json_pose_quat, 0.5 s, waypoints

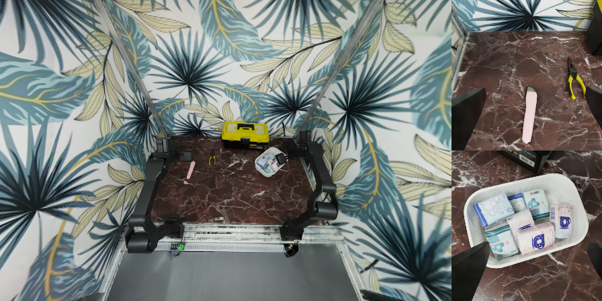R 398 -323 214, 49 15 -86, 43 -90 8, 86. L 354 302 285, 77 -2 -64, -1 -100 2, 86. Camera -95 40 891, 61 0 -79, 2 -100 1
{"right": {"position": [0.398, -0.323, 0.214], "rotation": [0.019, -0.937, -0.225, -0.265], "gripper": 0.086}, "left": {"position": [0.354, 0.302, 0.285], "rotation": [0.010, 0.907, 0.000, 0.422], "gripper": 0.086}}

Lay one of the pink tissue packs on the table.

{"right": {"position": [0.417, -0.344, 0.142], "rotation": [0.093, -0.910, -0.355, -0.194]}, "left": {"rotation": [0.011, 0.906, 0.000, 0.422]}}
